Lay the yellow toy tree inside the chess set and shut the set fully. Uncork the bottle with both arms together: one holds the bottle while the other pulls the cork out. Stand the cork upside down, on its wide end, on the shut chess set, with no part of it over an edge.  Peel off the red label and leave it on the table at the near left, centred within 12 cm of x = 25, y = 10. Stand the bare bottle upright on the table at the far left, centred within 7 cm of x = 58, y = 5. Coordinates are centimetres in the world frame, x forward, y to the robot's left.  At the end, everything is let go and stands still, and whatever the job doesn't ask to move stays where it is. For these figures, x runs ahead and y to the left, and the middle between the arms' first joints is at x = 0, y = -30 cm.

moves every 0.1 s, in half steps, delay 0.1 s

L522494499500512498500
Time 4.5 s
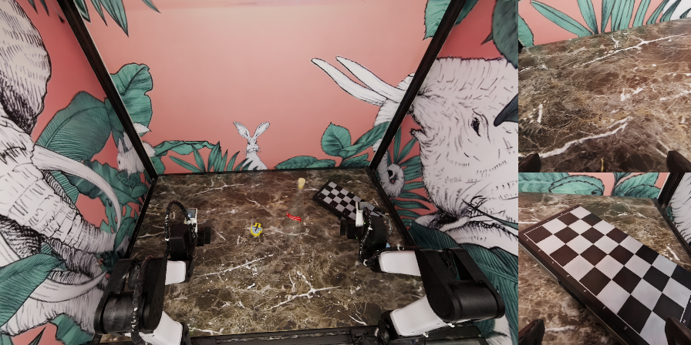C546 R593693373512545588599488492098 L434693369492542591599516501096

L544486498502524496500
L586472496502546490500
L624454494507564486500
L651444491509580484500
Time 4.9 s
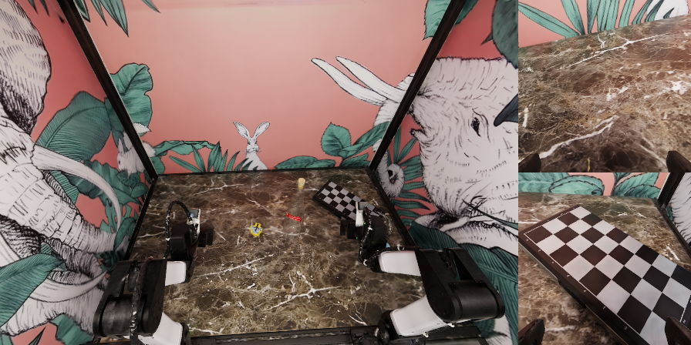C546 R593693373512545588599488492098 L440692368503543590599513490096

L661440492509586482500
L665436492509590482500
L667432490509590480500
L667436486509590480500
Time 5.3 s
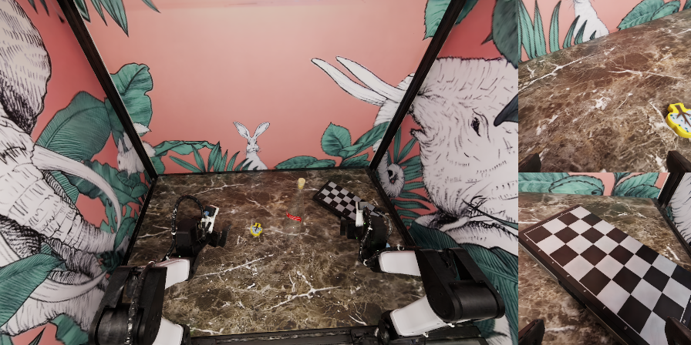C546 R593693373512545588599488492098 L462685367541538583588506454096

L663448482507590480500
L649468479505582484500
L635478477503572484500
L625484478505564484500
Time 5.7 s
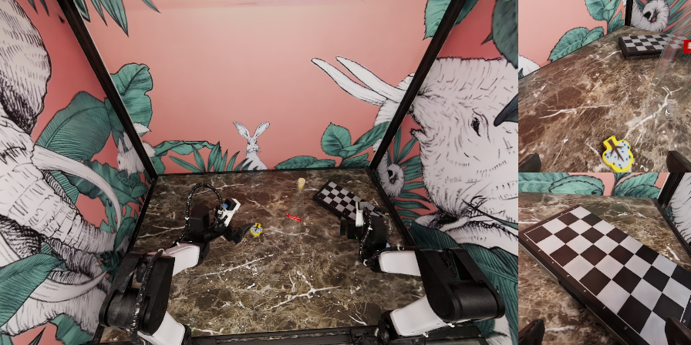C546 R593693373512545588599488492098 L486679366574531560563501422096

L619488482507558484500
L617490488509554484500
L615486492511552485500
L602482493513546485500
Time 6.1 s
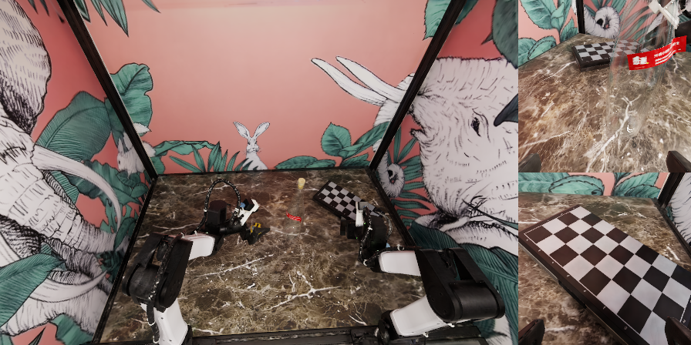C546 R593693373512545588599488492098 L505681364589527537539496408096

L588480492513540485500
L554482493511528489500
L530482495508518490500
L512480497508512492500
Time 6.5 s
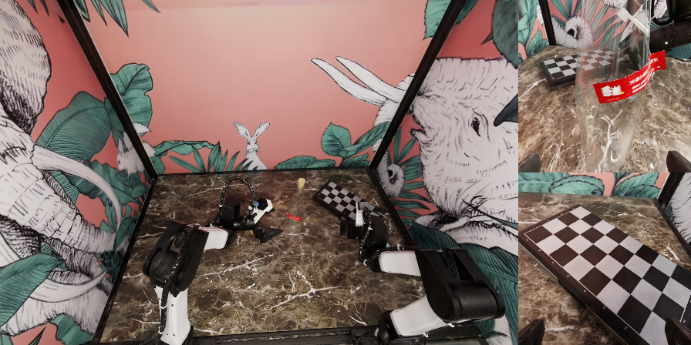C546 R593693373512545588599488492098 L517681363595521522524497403096

L508482500508508494500
L508484500506508494500
L508486502506506496500
L506488502504506496500
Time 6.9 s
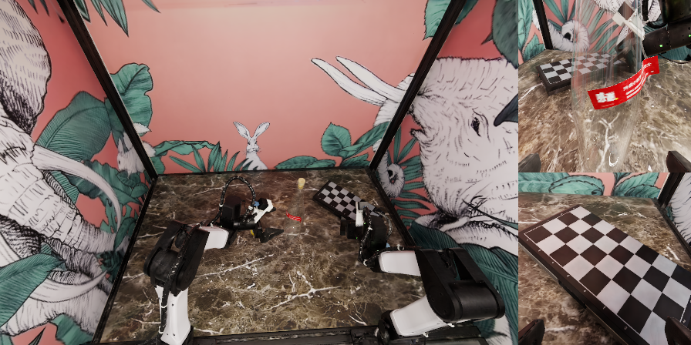C546 R593693373512545588599488492098 L517679363596519520521498402096

L504494500
hold
hold
hold
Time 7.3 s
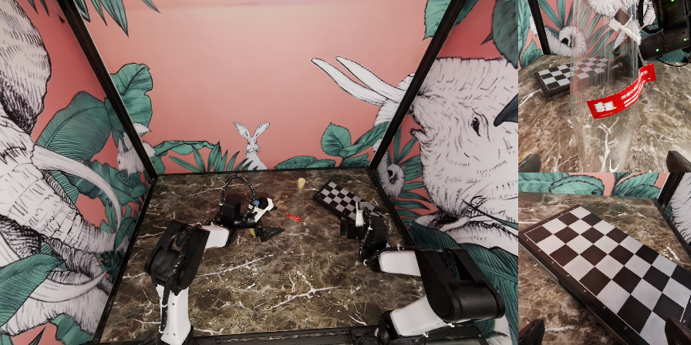C546 R593693373512545588599488492098 L518678363597518518519499402096

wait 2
L520502503502498498500
L538504508
L558506511500498494500
L565506515500496494500
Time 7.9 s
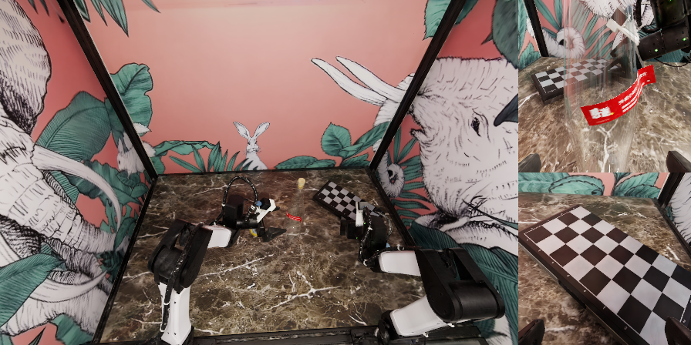C546 R593693373512545588599488492098 L521679362597517517517500401096

L559504517500494492500
L549502518500492492500
L541500520500492492500
L539500522500492494500
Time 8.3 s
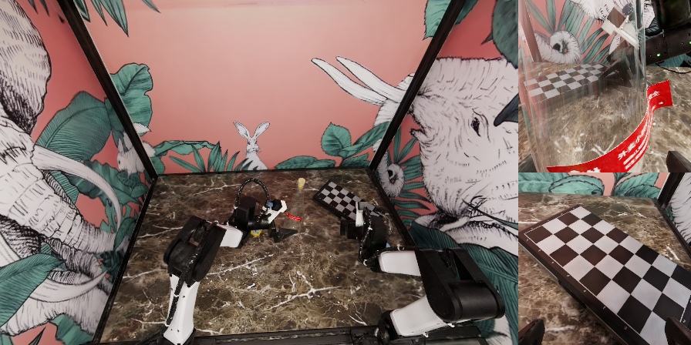C546 R593693373512545588599488492098 L531681363598514515516500401096

L525496517500492496500
L513496513498492496500
L502496508498492498500
L500498508498494498500
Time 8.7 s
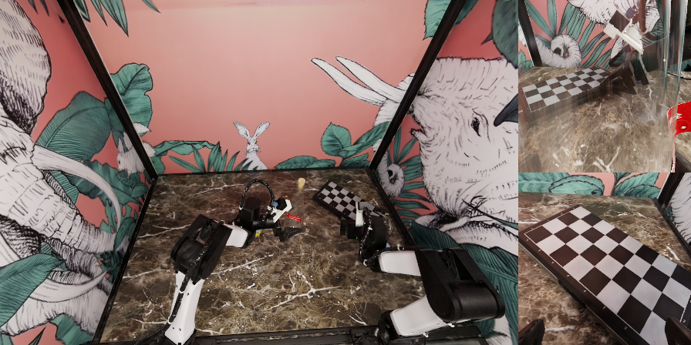C546 R593693373512545588599488492098 L535681365598511516516501401096

L500502508498494500500
L500502506496494500500
L500504506
L500504502
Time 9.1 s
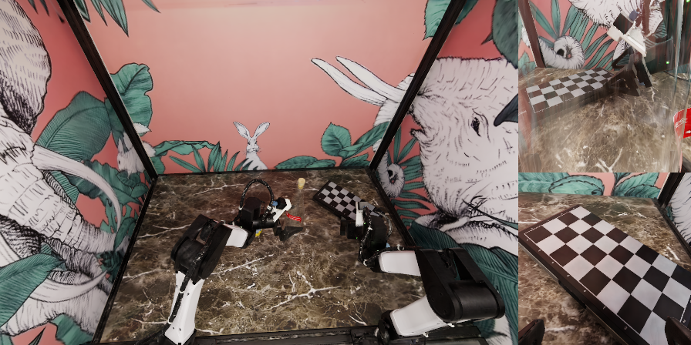C546 R593693373512545588599488492098 L535680365598511518518500402096

L500504500498498500460
L502504498500500502460
L500504498500500502460
L500504498500500502460
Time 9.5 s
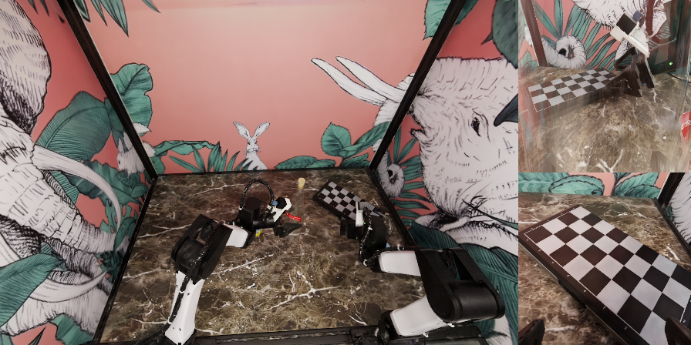C546 R593693373512545588599488492098 L535680366598511519519499402073

L500504498500500502460
L500504498500500502460
L494488498
L490472498
L482450495500498502490
L476430495
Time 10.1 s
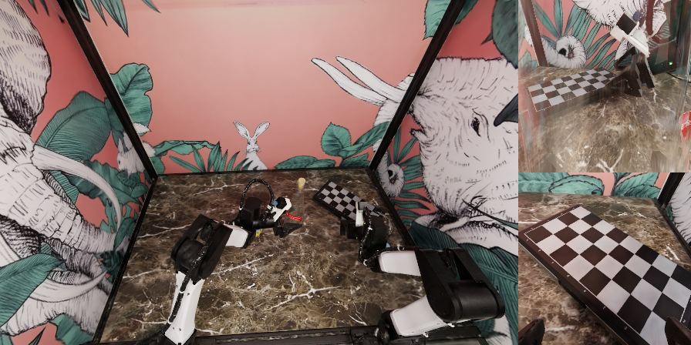C546 R593693373512545588599488492098 L535680366597511519520499402073

L466414492500496500490
L464400492504496496490
L446392495510492492490
L434386499517488489490
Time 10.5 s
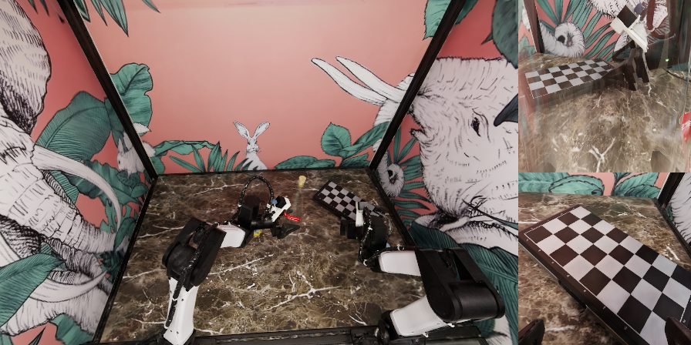C546 R593693373512545588599488492098 L532680363596519520522492403073

R494498506501492488493 L406390495523482489490
R490496510501482476493 L388396493525476489490
R481492519502470460483 L376402490527474489490
R473488527505458446487 L372406492529472489490
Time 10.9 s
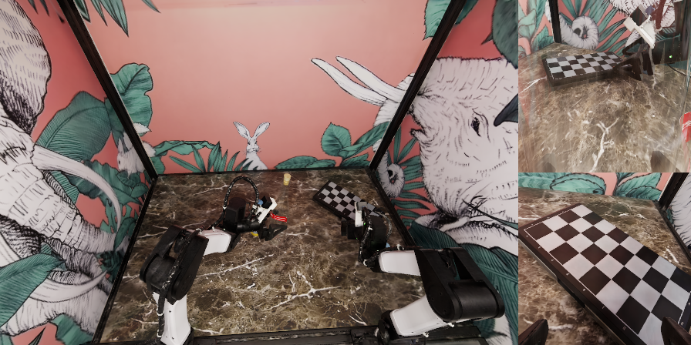C546 R593693373512546588598482496089 L517678361592523530533489406073

R466482534507450438480 L374410494531472489490
R462474540509446434486 L376412492530474491490
R458468546511444432478 L378412490532474494490
R456468548513444431485 L378412488532476496490
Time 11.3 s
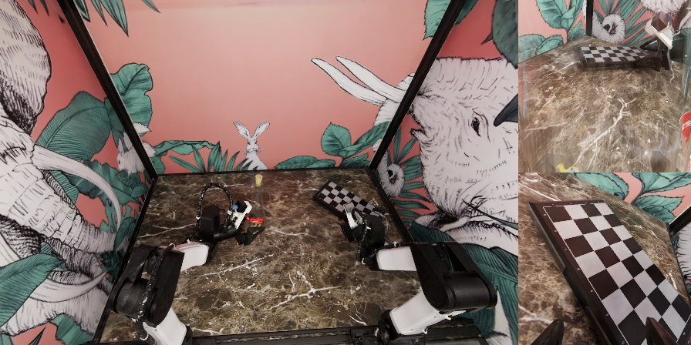C546 R590694375506545589588455517063 L495677359585525547551488415073

R452474546511442430476 L379418484532478498490
R452478544509442430484 L381426482530480497490
R458488542509448438482 L385434478528482499490
R462500538507454446490 L387438474526484501490
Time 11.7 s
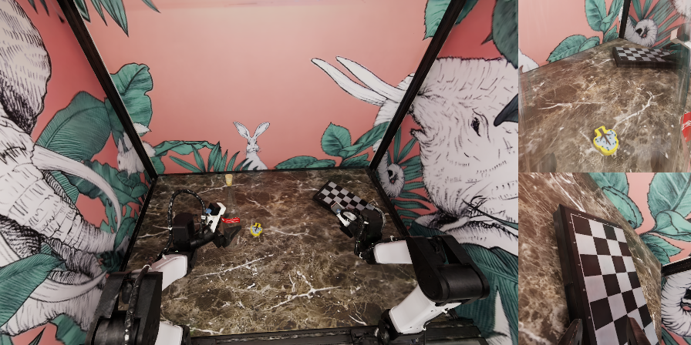C546 R585692381497542591562430535035 L473674359573524564567490426073

R476524531504466464494 L397438473526488503490
R489534527505478478500 L403438473526490503490
R493518522507486488500 L431442477526496503490
R493496520510490494500 L451446478524500503490
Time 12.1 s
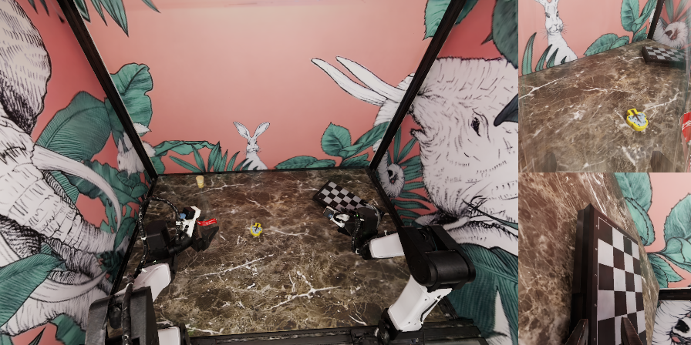C546 R582699383490546588542421545028 L453673356561525575579491439073

R495474520512494499500 L483448483524508505490
R497474520512496501500 L501444486524512505490
R497480516510498500500 L508442490526514505490
R497480516508498502500 L510440492526514503490
